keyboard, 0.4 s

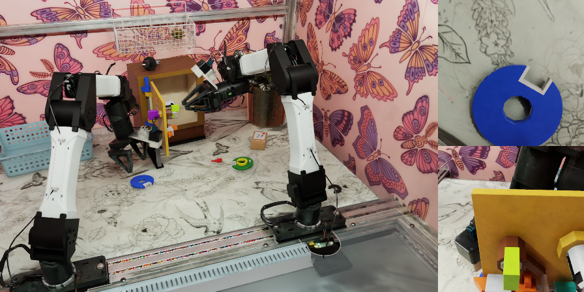R -96 488 1074, -91 20 -35, -36 -2 93, 29. L -254 646 1002, 27 95 -17, -29 -9 -95, 85. Camera 715, 0 51 86, 100 0 0

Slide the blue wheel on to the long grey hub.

L> d4 f20 s4
